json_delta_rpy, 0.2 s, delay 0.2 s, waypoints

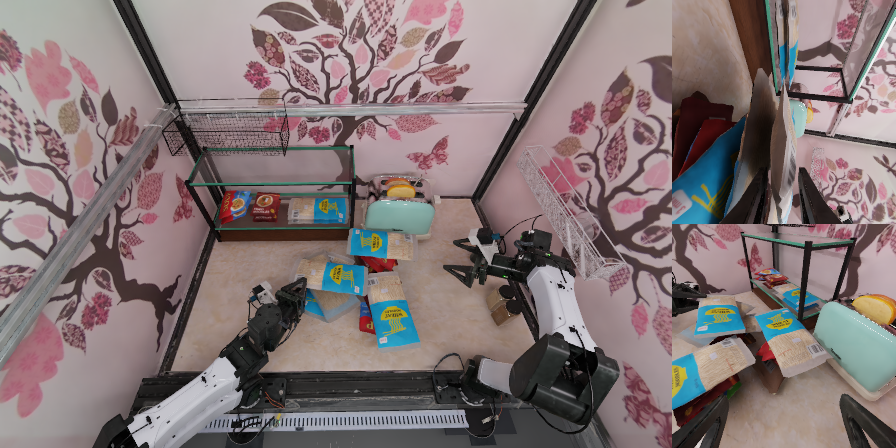R 281 -265 250, 51 80 -32, 84 -54 0, 92. L 242 157 170, 89 -40 -20, 20 -4 98, 25. Camera -123 61 883, 64 0 -77, -2 -100 -1

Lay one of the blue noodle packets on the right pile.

{"right": {"position": {"x": 0.2, "y": -0.1, "z": -0.2}, "rotation": {"roll": -0.4, "pitch": 0.2, "yaw": -0.1}}, "left": {"position": {"x": 36.0, "y": 12.0, "z": 52.7}, "rotation": {"roll": -0.7, "pitch": -0.2, "yaw": -0.2}, "grip": 0.24}}
